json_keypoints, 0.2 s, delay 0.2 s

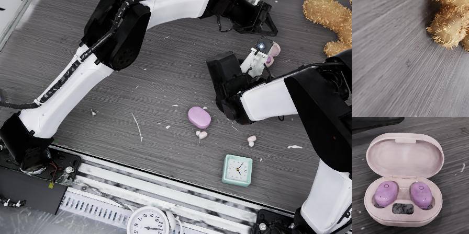R 368 -135 29, 82 -28 -50, -31 -95 2, 77. L 486 -156 52, 7 -87 -48, -43 -46 77, 0. Camera -96 -56 703, 38 11 -92, 28 -96 0
{"right": {"points": [270.0, -102.3, 89.1, 383.5, -89.2, 28.0, 353.4, -181.6, 29.7]}, "left": {"points": [477.4, -51.5, 109.8, 481.9, -160.9, 59.6, 490.6, -151.6, 44.1]}}

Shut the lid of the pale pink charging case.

{"right": {"points": [307.8, -105.0, 70.2, 423.8, -94.1, 13.4, 390.5, -186.2, 12.2]}, "left": {"points": [477.4, -51.5, 109.8, 481.8, -161.0, 59.8, 490.7, -151.4, 43.9]}}
